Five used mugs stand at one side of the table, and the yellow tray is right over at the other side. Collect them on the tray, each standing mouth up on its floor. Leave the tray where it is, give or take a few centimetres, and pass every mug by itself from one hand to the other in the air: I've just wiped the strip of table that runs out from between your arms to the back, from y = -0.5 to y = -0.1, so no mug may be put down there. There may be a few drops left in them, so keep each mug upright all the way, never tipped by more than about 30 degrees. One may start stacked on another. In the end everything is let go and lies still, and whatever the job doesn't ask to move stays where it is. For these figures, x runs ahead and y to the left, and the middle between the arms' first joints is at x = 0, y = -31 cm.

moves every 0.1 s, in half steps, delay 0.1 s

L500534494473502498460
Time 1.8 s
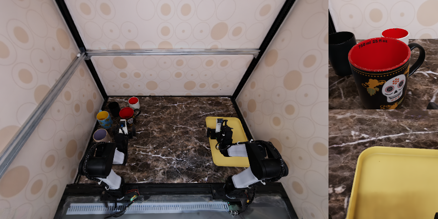C550 R592707381506548587600493497094 L437692377487514598599510512094

L501570485446504493460
L496556488438506490463
L493530496441504487483
L491512497441504487491
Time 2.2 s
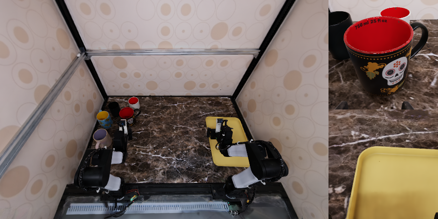C550 R592707381506548587600493497094 L435696376488534593599510509039

L492510493440504484500
L489506490435504485500
L485502487432504484500
L485492487430502483500
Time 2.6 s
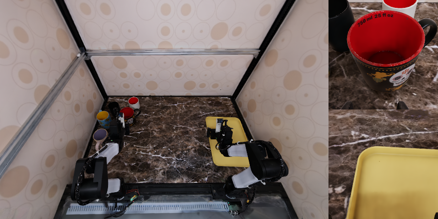C550 R592707381506548587600493497094 L432691380491556583600506507038

L484492486427502484500
L482496485425502484500
L480498483425502486500
L480490491434502489500
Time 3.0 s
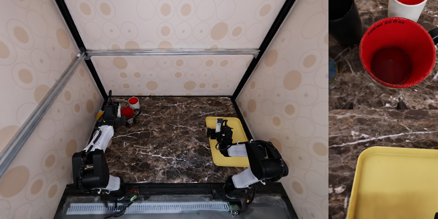C550 R592707381506548587600493497094 L427685385494576564600502507038

L482482498444502490500
L484480510464502494500
L485476520482502496500
L492486506488502498500
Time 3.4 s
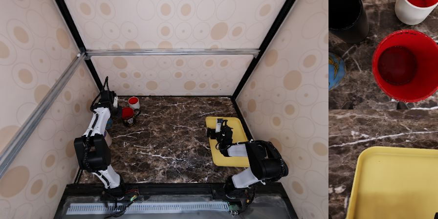C550 R592707381506548587600493497094 L423680392495585552600501508038

L497492495491502497500
L502498488492502497500
L502500488492502497500
L501498490494502498500
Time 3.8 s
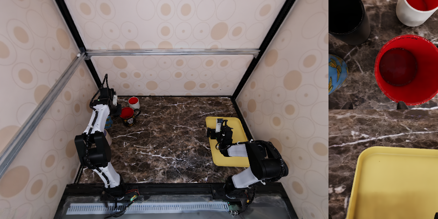C550 R592707381506548587600493497094 L423679393496586551600501507038

L501498492494502498500
L500498494
hold
hold
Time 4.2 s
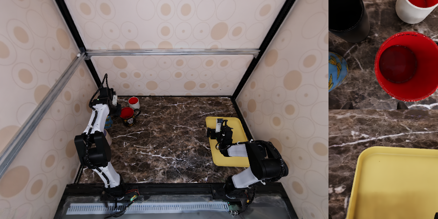C550 R592707381506548587600493497094 L423679392496587549600500507038

hold
hold
hold
hold
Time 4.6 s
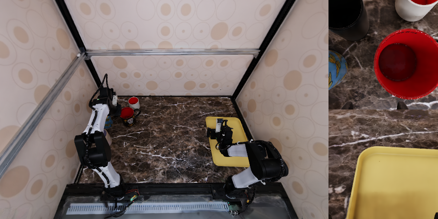C550 R592707381506548587600493497094 L423679391497588548600500506038

hold
L496512526506498502500
L494524551510498501500
L492550569510498501500
L492566575510498501500
L495568566508500503500
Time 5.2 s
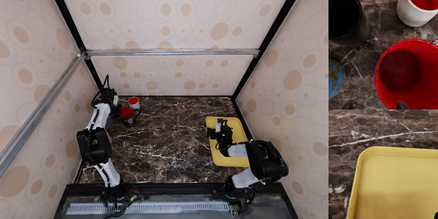C550 R592707381506548587600493497094 L422687398497588548600500506038

L498564556506498502500
L499550540
L501540528502498501500
L504522514
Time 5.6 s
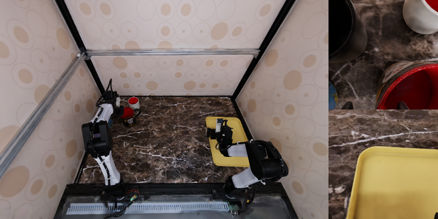C550 R592707381506548587600493497094 L421697404497588548600500506038

L506512506
L505504504
L506504502
L506506500
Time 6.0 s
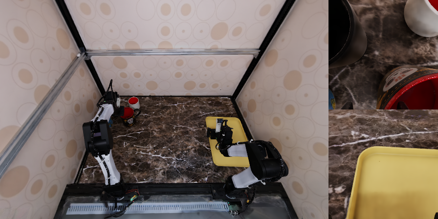C550 R592707381506548587600493497094 L421698405497587548600500506038

L506506500
R498502499 L507506498500498500462
R497506497498498499500 L507506498498498499462
R482504490496490501460 L506510489496498501484
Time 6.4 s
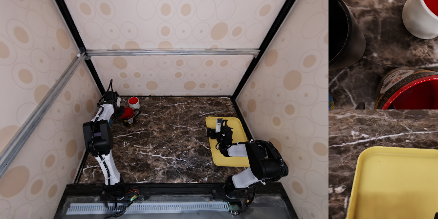C550 R592707381506548587600493497094 L421698406497587549600500507009

R468504481491482501460 L501514484492498499492
R443492468491470501475 L502492480490498499492
R423476460493460502495 L504472476488498498492
R406462454497454503500 L515454480491502497492
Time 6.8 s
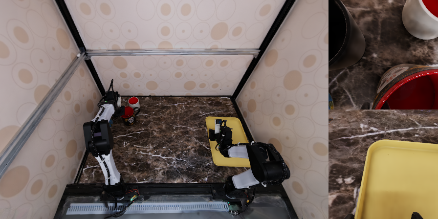C550 R587706377497551586600494507051 L421698405496588548600501507009

R401462450494450504500 L527436490497506497492
R399464448494448504500 L571426494505526497492
R400462446494448504500 L613414497513544498492
R399456450496448505500 L649410490518562496492
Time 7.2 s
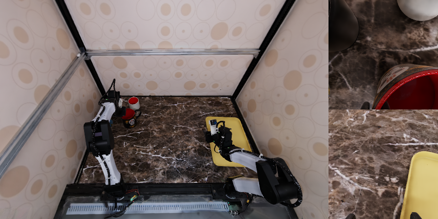C550 R572699370475551582595496531051 L428697401499592540600502500009

R397446453498448506500 L670406476519572494492
R397434460500448506500 L674408463518574489492
R397428460502448507500 L672410458516574489492
R398428458504448508500 L666414456515572488492
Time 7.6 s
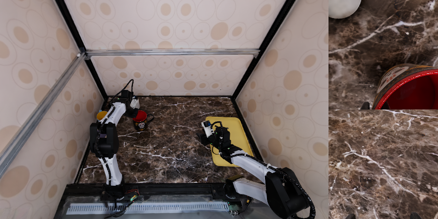C550 R557692364454551573584499554051 L455693396513592538593501465009

R399430456504448508500 L667420454515572488493
R403430457504452508500 L668418452513572487492
R408428461504454508500 L668410457514572484492
R422432468504462506500 L658406468516566482492
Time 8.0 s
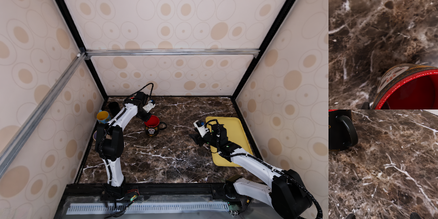C550 R542683358436548560569501572051 L480691387525593528575500434009

R435442474504468506500 L647414477515560482492
R451458484503476503500 L612436486510544482493
R461466489503482503500 L584454494507530485492
R475472494503488503500 L549460497504518487492
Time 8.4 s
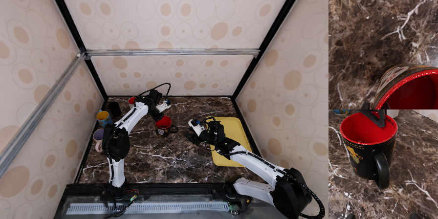C550 R534677355429546553560501580051 L499685384535590524556500417009

R482474496503492503500 L528456503506510487492
R488478498503494503500 L522450505509508486492
R487478500503494503500 L519448506509506484492
R489476501505494504500 L516448508509506484492
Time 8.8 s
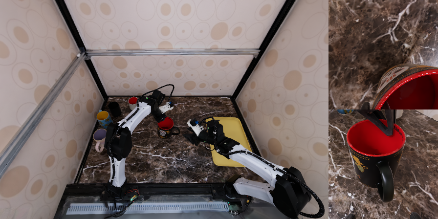C550 R533677355428546552559501581051 L500686384535591523555500416009

R487476500505494504500 L516448508509506484492
R490478499503496503500 L517450506507506485492
R494486500 L514460503506504487492
R498496499 L506472500504502493493
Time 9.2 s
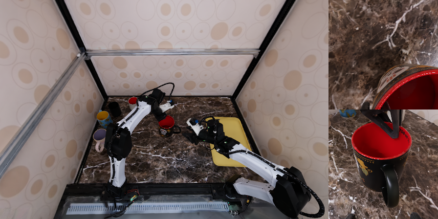C550 R532674355426544551557500582051 L503682385540588524553500415009

L499486496
L496488499
L496488499
L496488499
L499490497
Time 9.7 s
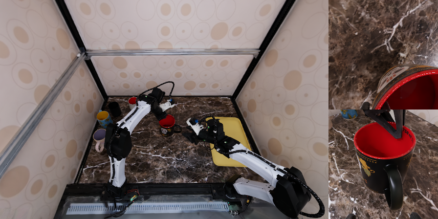C550 R532674355426544551557501582051 L503681385541588524552499415009

L499494497
hold
L500506500
L500508500
